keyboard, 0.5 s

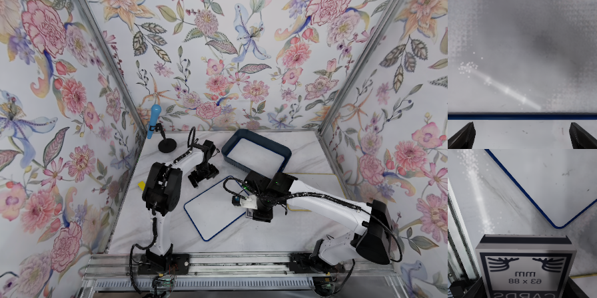R 130 738 289, -11 99 9, 12 -7 99, 64. L -103 835 480, 1 100 0, 81 0 59, 94. Camera 886, -1 77 64, 100 1 0

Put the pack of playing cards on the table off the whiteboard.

R> d27 f49 s17 k3 l5 x12
